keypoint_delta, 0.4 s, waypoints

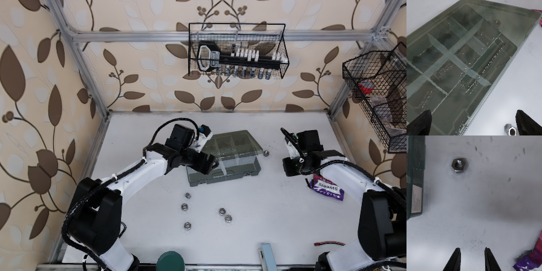R 317 795 494, -7 88 47, 98 -2 19, 25. L 0 734 491, 56 73 39, 74 -23 -63, 90. Camera 889, -1 77 63, 100 1 0

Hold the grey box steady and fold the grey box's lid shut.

R506497495489496502498499503 L516554482483525499459519484
